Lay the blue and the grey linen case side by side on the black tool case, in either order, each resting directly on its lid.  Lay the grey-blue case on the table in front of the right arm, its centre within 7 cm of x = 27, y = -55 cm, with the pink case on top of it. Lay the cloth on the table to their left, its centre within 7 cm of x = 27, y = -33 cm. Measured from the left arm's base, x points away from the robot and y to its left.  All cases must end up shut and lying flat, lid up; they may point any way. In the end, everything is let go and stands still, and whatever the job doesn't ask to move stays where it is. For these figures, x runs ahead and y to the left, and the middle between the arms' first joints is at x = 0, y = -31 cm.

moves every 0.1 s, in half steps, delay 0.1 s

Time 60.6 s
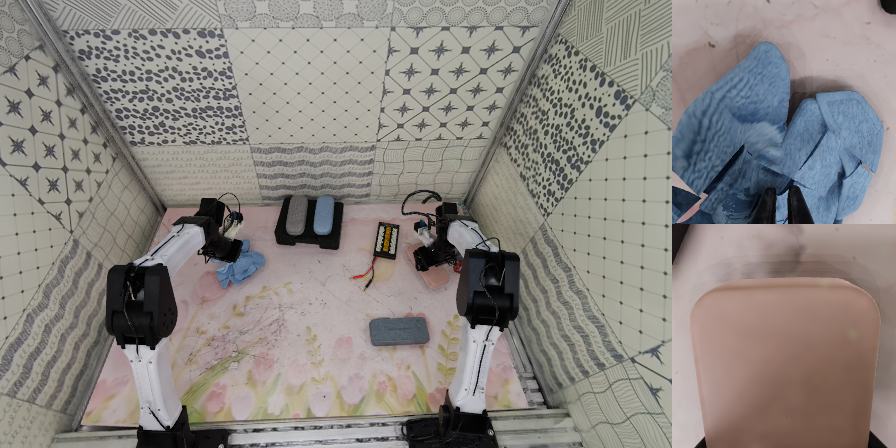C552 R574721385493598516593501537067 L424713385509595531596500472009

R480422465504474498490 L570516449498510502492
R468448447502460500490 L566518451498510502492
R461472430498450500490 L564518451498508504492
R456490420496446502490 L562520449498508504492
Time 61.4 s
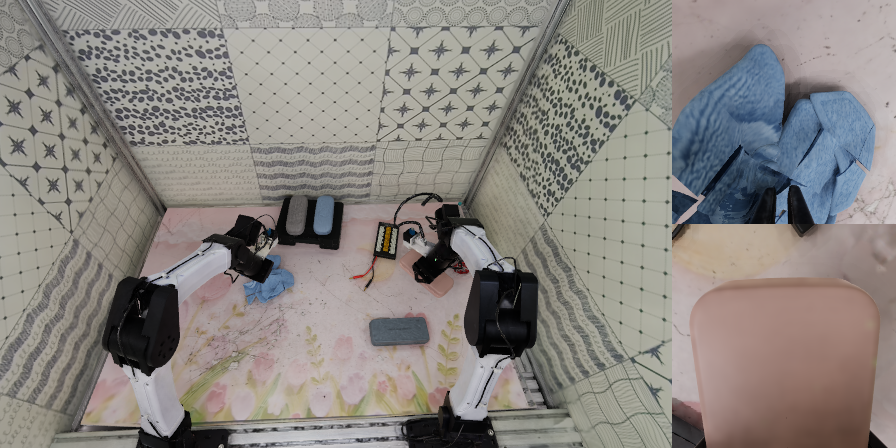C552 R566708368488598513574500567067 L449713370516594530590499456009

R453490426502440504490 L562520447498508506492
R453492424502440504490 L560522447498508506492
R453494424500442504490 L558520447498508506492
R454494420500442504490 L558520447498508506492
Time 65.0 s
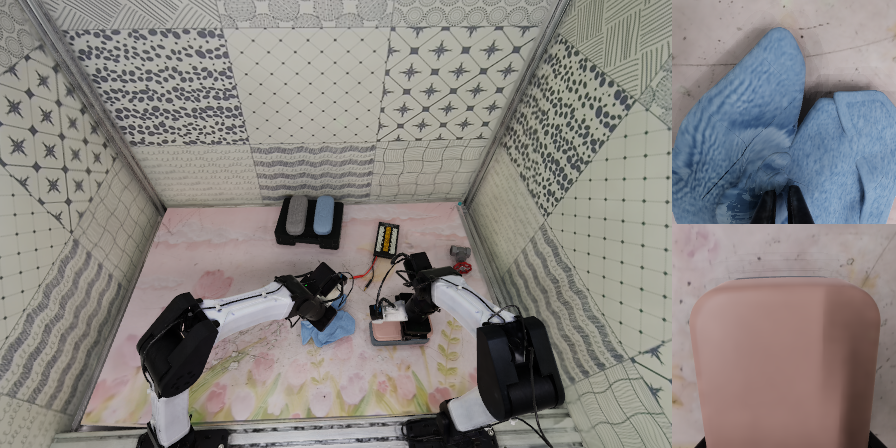C552 R545716332480598499495500600067 L493719341521595525575501433009

hold
hold
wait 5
R502498500500500500521 L498500500500500500540
R502498500500500500521 L498498500500500500540
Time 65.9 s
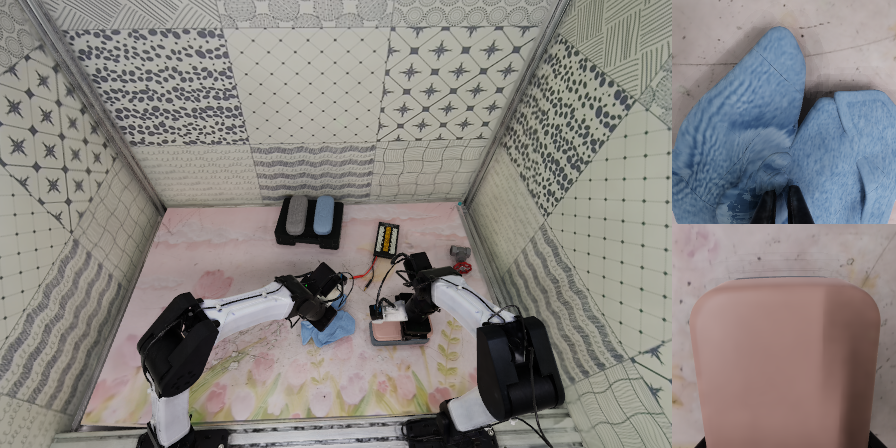C552 R545716332480598499495500600067 L493719341521595525575501433014

R502498500500500500519 L498498500500500500528
R502496500
R506474500 L498478496
R510452500 L494458492
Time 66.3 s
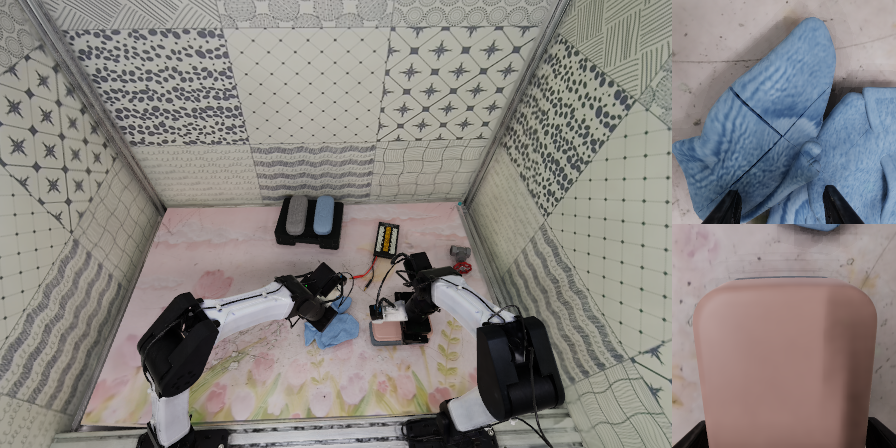C552 R545716332480598499495500600087 L492719340520595524575501434048

R514426503 L492434490
R516410505 L492410490
R516406497498500500506 L492390490506500492540
R515408489494500500506 L494380490508500490540
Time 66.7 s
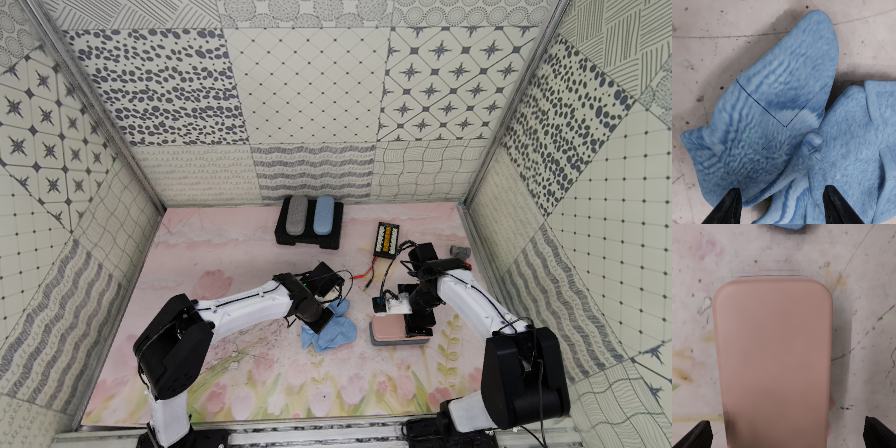C552 R546706334479598502495497600088 L490716338516596521575502434057

R511416484492500500500 L487384481508500492524
R509424482492500500500 L481392477506500492505
R507450480494500500500 L481414479506500494500
R507472482 L487432487506500494500
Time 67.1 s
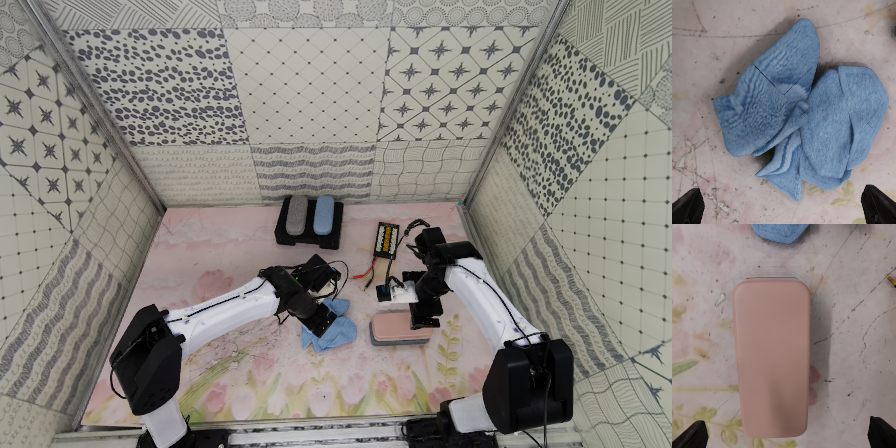C552 R547693334479598501495497600092 L487703335518596522575501433091

R505488486 L492444494506500494500
R504490494 L496448498506500492500
R504490498 L500444498508500490500
R504490500 L502442500511500488500
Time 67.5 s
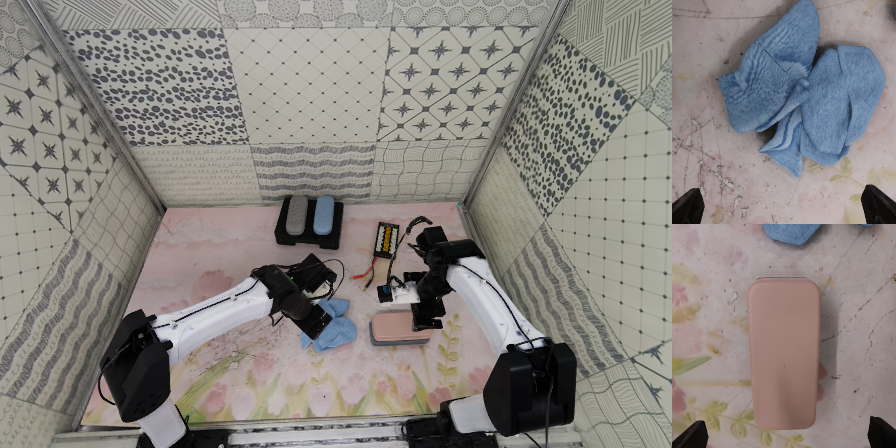C552 R547692332480598499494500600092 L484701332516597520574502433091

R502492502 L504444504511500488500
R502494502 L506452506511500488500
R500496500 L508458506510500490500
L510458506510500490500
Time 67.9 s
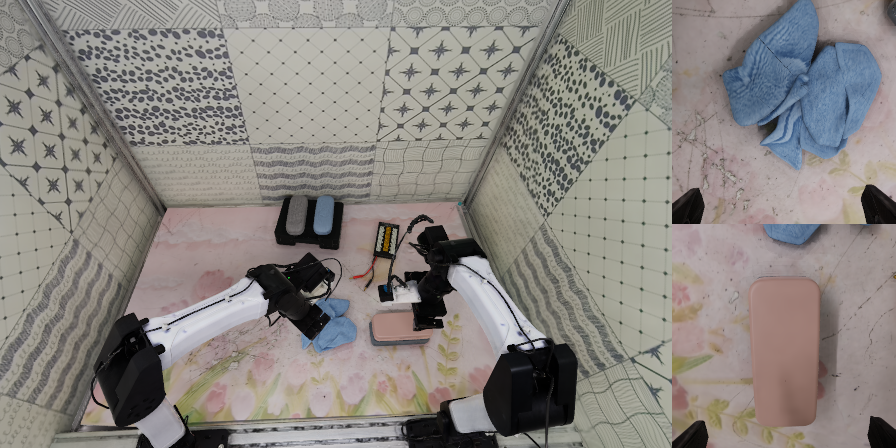C552 R548691332480598499495500600092 L483699331516597520575502433091

L510458508510500490500
L510458508510500490500
L508462508508500490500
L506474506506500492500
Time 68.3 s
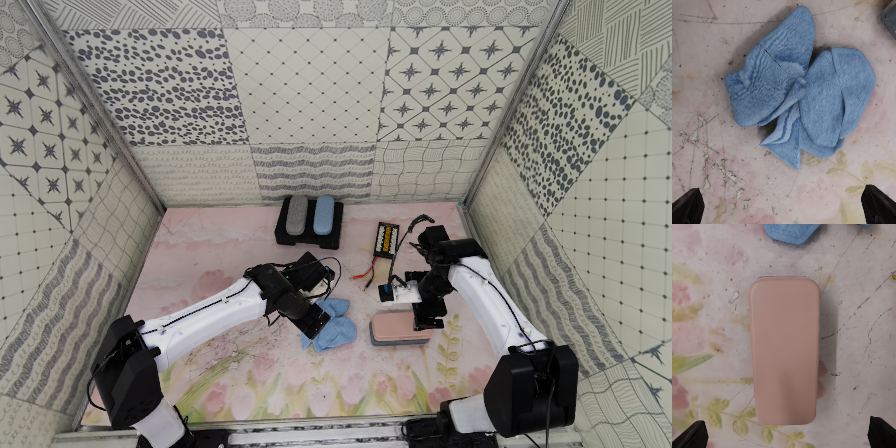C552 R548691332479598499495500600092 L484696331518596522574501433091

L504490504
L502500502
L502504502
L502504502
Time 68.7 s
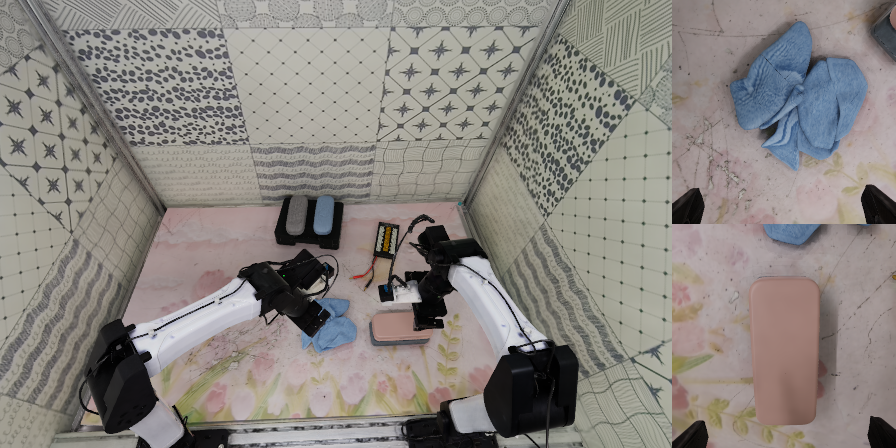C552 R548691332479598499495500600092 L484693332520595524575501433091

L502504502
L502504502
L500504502
L500504500
L500504500
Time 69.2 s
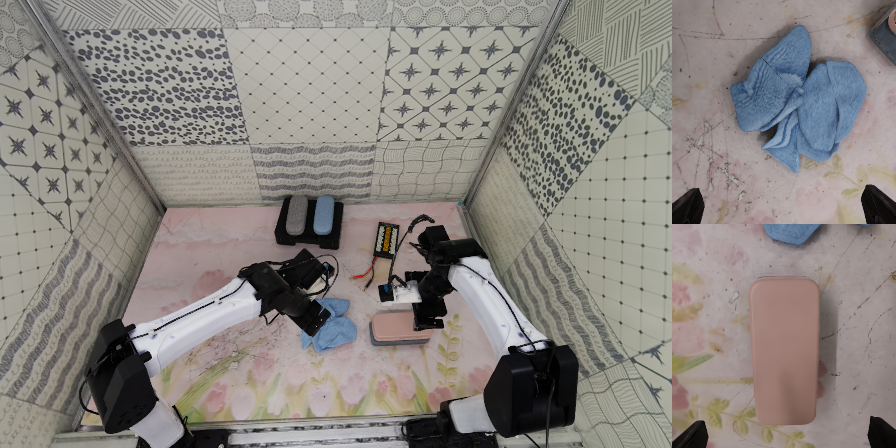C552 R548691332479598499495500600092 L485693332521595525575501433091

L500504500
L500504500
L500504500
L500504500
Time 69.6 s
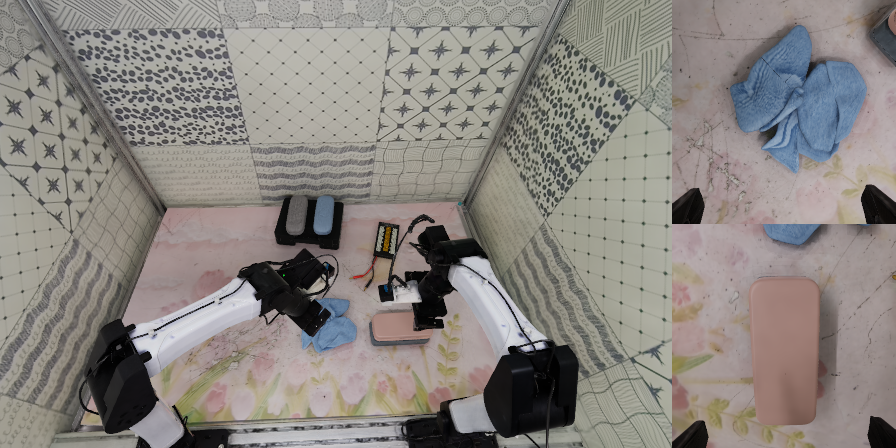C552 R548691332479598499495500600092 L485693332521595525575501433091

L500504500
L500504500
L500504498
L500504498
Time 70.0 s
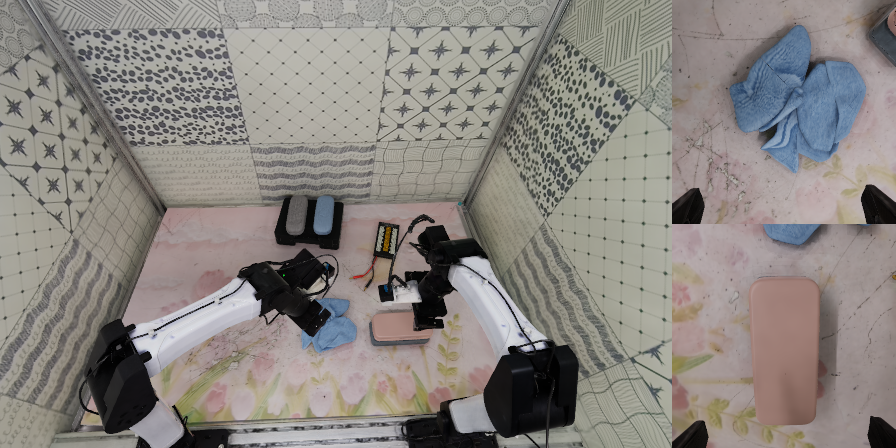C552 R548691332479598499495500600092 L485693332521595525574501433091

hold
hold
hold
hold
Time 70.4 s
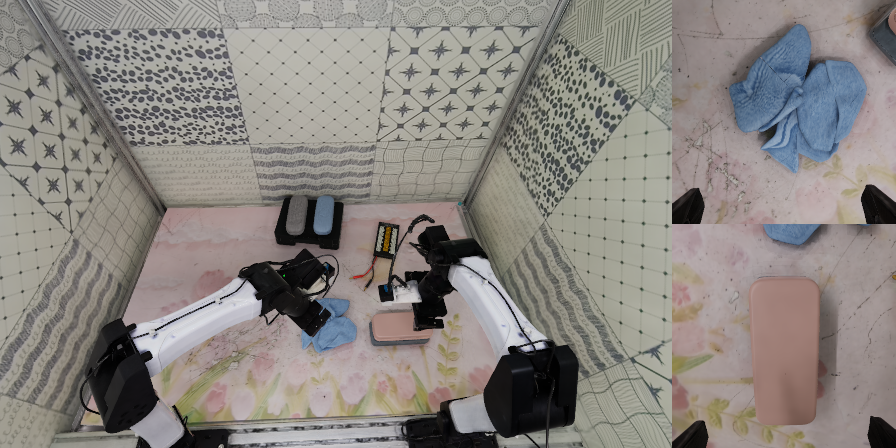C552 R548691332479598499495500600092 L485693332521595525574501433091

done
